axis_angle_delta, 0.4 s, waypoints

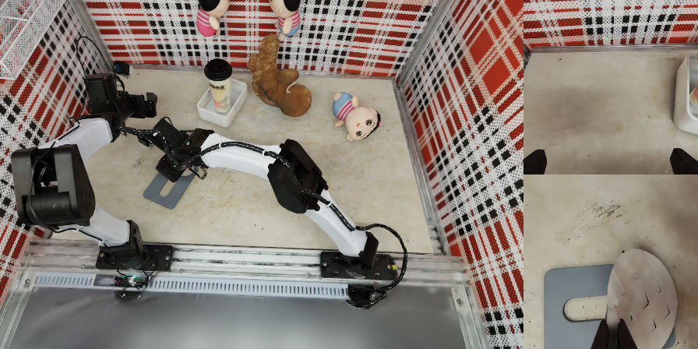R 248 242 87, 25 51 -82, 90 -45 -1, 8. L 435 344 174, 86 -5 -51, -5 -100 1, 91. Camera -198 -30 852, 49 0 -87, 3 -100 2

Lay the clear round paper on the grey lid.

right position: -3.8 2.5 -6.0; rotation: 0.06 -0.19 -0.98 1.3; gripper: 0.2
left position: 0.1 -0.1 -0.3; rotation: 0.14 0.99 -0.07 0.7; gripper: 9.2
